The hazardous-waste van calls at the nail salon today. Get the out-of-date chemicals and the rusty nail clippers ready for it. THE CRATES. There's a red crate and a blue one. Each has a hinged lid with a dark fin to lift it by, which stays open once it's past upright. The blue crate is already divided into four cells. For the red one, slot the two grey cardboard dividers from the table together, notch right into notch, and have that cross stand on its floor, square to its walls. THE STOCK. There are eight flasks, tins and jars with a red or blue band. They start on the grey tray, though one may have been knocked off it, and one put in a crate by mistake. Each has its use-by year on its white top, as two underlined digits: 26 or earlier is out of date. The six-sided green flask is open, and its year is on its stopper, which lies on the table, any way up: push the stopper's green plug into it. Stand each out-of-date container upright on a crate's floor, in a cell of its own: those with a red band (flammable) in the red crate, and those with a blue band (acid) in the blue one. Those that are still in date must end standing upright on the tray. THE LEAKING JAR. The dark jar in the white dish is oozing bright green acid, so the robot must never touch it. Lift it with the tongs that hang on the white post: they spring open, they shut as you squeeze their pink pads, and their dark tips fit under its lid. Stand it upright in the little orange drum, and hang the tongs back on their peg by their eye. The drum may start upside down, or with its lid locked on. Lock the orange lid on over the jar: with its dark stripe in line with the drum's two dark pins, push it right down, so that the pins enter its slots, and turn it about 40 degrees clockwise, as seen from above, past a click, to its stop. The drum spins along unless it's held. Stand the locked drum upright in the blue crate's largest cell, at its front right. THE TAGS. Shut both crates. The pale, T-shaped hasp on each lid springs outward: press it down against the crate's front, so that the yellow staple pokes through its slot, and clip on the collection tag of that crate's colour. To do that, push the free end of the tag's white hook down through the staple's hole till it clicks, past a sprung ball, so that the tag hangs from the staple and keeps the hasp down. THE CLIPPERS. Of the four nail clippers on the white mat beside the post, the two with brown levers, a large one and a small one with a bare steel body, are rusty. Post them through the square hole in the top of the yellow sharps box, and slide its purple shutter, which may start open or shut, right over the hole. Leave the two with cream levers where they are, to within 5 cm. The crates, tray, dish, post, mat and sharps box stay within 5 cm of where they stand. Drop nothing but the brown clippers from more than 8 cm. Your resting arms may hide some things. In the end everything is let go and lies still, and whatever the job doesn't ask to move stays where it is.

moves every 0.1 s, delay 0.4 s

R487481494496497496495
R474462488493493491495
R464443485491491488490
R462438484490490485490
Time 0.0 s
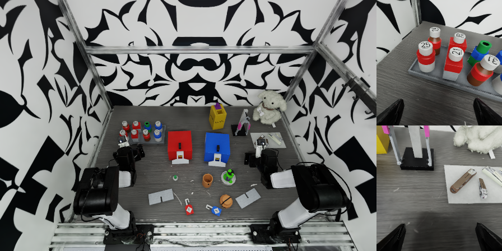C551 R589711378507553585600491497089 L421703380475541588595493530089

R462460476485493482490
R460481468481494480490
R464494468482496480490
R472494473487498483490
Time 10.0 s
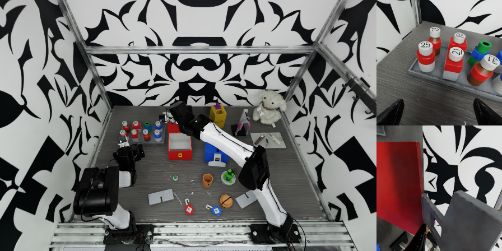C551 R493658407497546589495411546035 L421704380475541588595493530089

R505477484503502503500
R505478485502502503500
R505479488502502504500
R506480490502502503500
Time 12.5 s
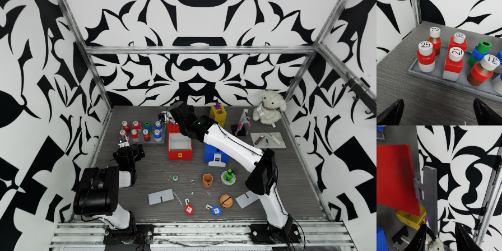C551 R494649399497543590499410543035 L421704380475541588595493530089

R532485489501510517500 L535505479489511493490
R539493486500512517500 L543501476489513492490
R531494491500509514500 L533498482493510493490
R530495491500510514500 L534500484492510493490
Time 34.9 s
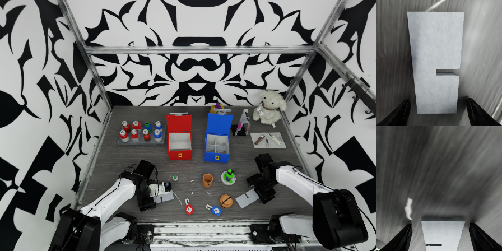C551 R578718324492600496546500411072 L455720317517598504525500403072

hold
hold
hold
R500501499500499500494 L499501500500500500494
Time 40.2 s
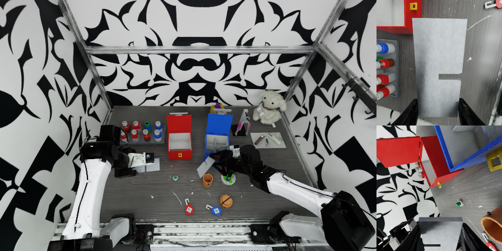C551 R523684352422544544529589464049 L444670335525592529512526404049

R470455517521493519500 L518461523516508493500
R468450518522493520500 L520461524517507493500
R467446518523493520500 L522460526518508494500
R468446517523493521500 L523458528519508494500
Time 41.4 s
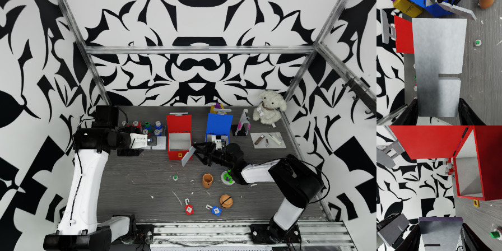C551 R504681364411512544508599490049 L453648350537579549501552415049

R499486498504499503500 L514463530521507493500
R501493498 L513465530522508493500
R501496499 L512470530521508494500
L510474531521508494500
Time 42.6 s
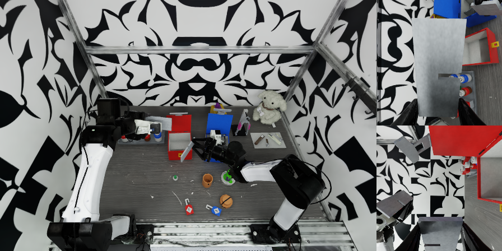C551 R502671365409500542500600500049 L459639370549555567497578438049

R500504500 L518474508525507496500
R500503500 L521473501526507496500
R500503500 L527473494526507496500
R500503500 L528474491526506495500
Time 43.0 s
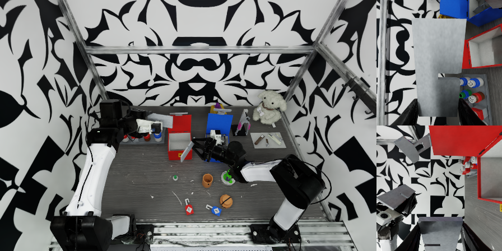C551 R502671365409500542500600500049 L460642376553548570497584446049

R500503500 L527476491525504495500
R500503499 L524477491524502495500
R500503500 L523476492523501495500
R500502500 L522475491523501495500
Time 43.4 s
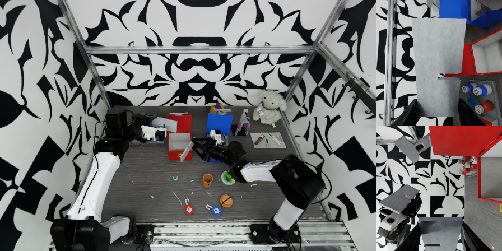C551 R502671365409500542500600500049 L465646375557538573495590456049

L522475491523501494500
L522476490523500494500
L521476490523500493500
L520475491523500493500
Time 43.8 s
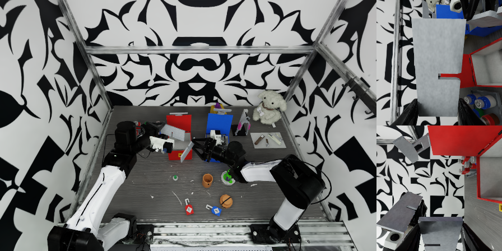C551 R502671365409500542500600499049 L474652370561530574494594467049

L513469496521499492500
L511466496520499492500
L511466496519500492500
L512469494518500493500
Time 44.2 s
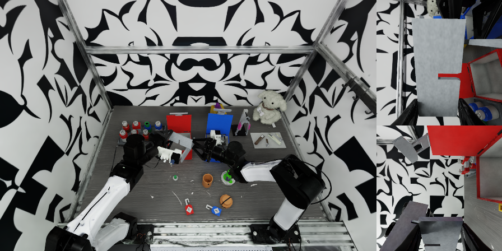C551 R502671365409500542500600499049 L481657365563522575493597477049

L510470495516500493500
L507473496514500494500
L505476498513500494500
L504479498512501495500
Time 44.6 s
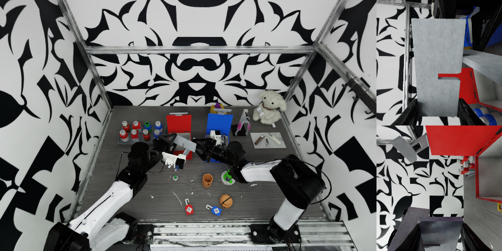C551 R502672365409501542500600499049 L485659363563515576495599486049

L505482498510501495500
L506485498509502496500
L506485499508502496500
L505485499507502497500
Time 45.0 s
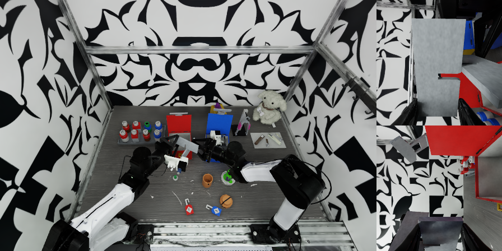C551 R502672365409501542501600499049 L487658361563509577497600492049

L505485499506502497500
L505485499506502498500
L505485499506502498500
L505485499506502498500
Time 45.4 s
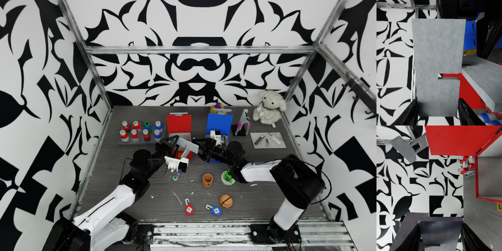C551 R502672365409501542501600499049 L487658361563505578498600495049

L504485499505502498500
L502486500505501497500
L501487500504500497500
L501489500503500498500
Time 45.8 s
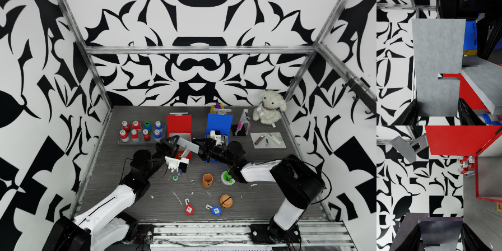C551 R502672365409501542501600499049 L488658361563504577498600496049

L501492500
L500494501
L499494501
L499494501
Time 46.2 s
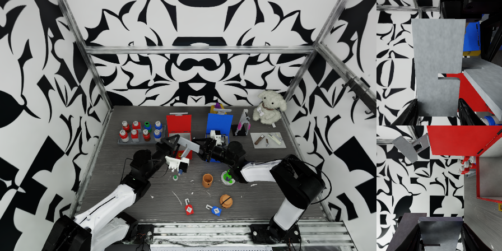C551 R502671365409500542500600499049 L488657361564501577499600499049

L499495501
L499496500
hold
hold
hold
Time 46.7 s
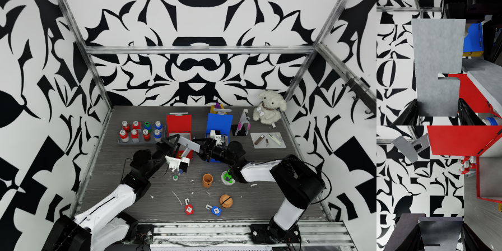C551 R502671365409500542500600499049 L489655361564500577500600500049

hold
hold
L500502500
L500503500
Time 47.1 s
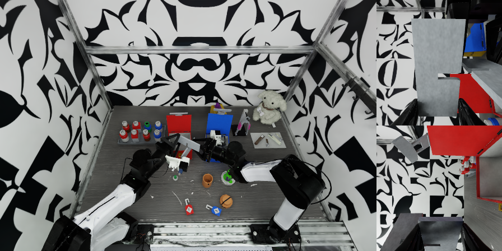C551 R502671365409500542500600499049 L489654361564499577500600501049

L500502501
L500502500
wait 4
L502502502499501500500
L504503504499502500500
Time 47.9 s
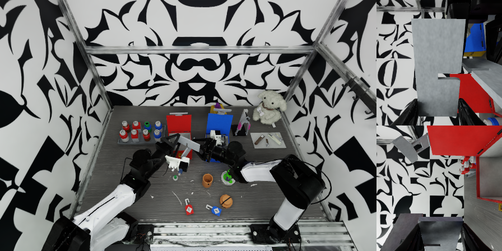C551 R502671365409500542500600499049 L489655361564500577500600500049

L505504504
L504503503
L503500501
L502497501
L502497501
L502497501
L502498500
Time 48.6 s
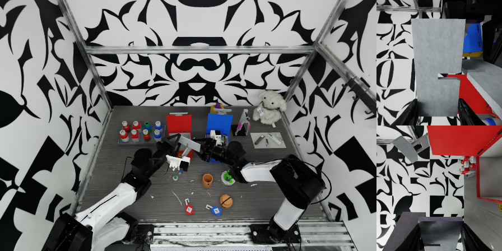C551 R502671365409500542500600499049 L489656362564502577499600498049

L501498500
L501498500
hold
hold
hold
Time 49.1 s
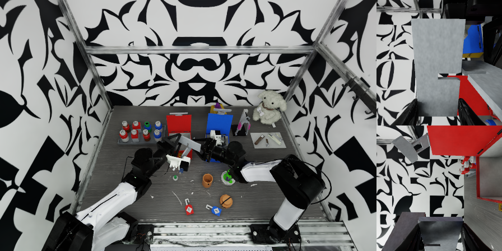C551 R502671365409500542500600499049 L490656362565501576500600499049

hold
L499505500
L499509500
L499514500
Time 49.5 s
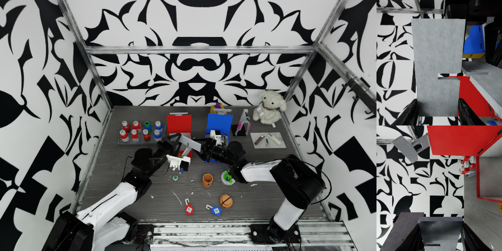C551 R502671365409500542500600499049 L490655362565500576500600499049

L499520499
L499525498
L499526498
L499521497
L499518497
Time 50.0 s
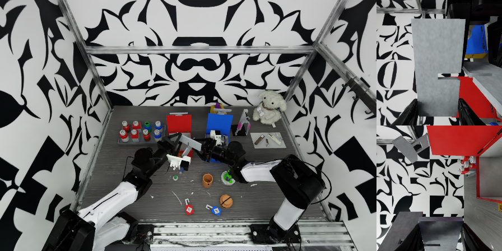C551 R502671365409500542500600499049 L490655362565499576501600501049

L499520497
L498522497497500502500
L498524497496500502500
L498524497496500502500
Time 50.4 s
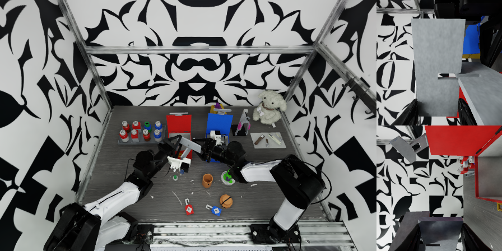C551 R502672365409501542501600499049 L490659363565498576501600502049

L499524497497500502500
L499525496497500502500
L499525496497500502500
L498522496
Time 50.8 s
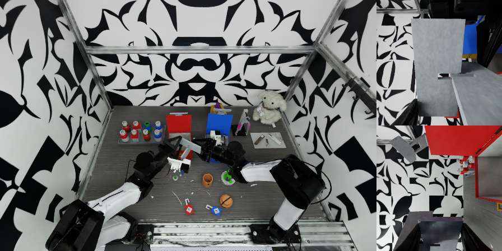C551 R502672365409501542501600498049 L490661363565497576502600502049

L497521497
L497524497497500502500
L498524496496500502500
R500498500 L499523496495501503500
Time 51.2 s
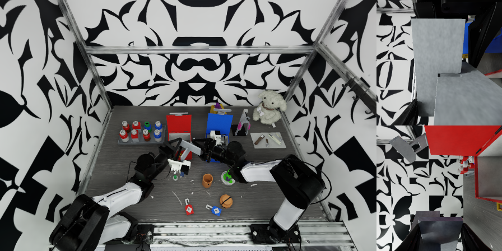C551 R502672365409501542501600498049 L490665363565498576501600502049

R500497500 L499523495494501503500
R500497499 L498523495494501504500
R500497499 L499523495494501504500
R500497499 L499523495494501504500
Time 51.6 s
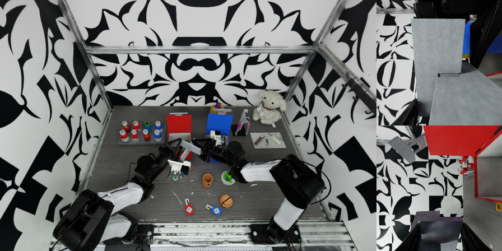C551 R502672365409502542501600498049 L490665363565494576503600505049

R501498500 L499522496494500504500
R501497501 L499522497493500504500
R502496501 L500520498493500504500
R502494501 L500518499494500504500
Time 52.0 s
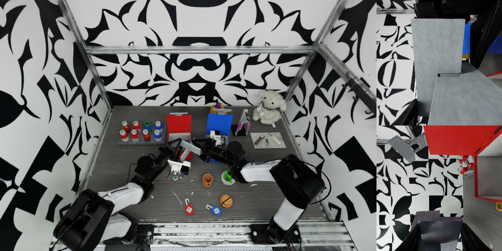C551 R502672364409502541501600498049 L490665363565494576503600505049

R501493501 L500516499495500503500
R501493501 L499514500495500503500
R501492501502501502500 L500513500496500503500
R501491502502501502500 L500512500496500503500
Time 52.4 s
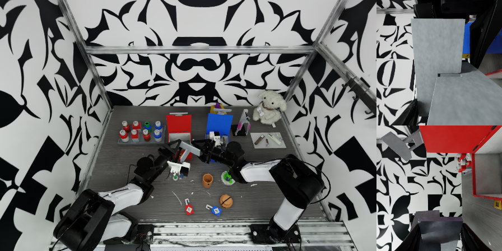C551 R501673364409503540502600497049 L490666362565494576503600505049

R501491502503501503500 L501511500496500503500
R501490501503501503500 L500511500497500502500
R501490501503500503500 L500510500497500502500
R501489501503500503500 L500509500497500502500
